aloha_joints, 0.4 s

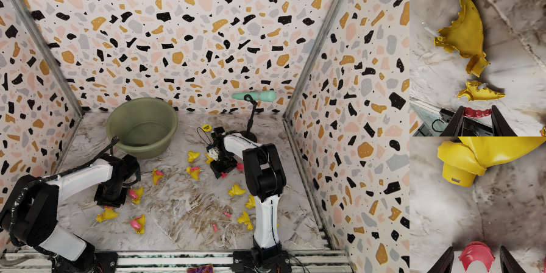R joints 18 118 83 -56 0 -14, 353 -189 17, -2 0 -100, 54 -84 -1, 53. L joints -25 90 54 -71 -15 -30, 184 263 59, -13 35 -93, 1 -94 -35, 31. Camera -161 -72 876, 65 -4 -76, -2 -100 3
[-0.444, 1.563, 0.944, -1.239, -0.261, -0.518, 0.33, 0.321, 2.058, 1.440, -0.981, -0.006, -0.249, 0.58]

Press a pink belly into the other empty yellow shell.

[-0.587, 1.452, 0.871, -1.191, -0.313, -0.183, 0.00, 0.321, 2.058, 1.440, -0.981, -0.006, -0.249, 0.59]
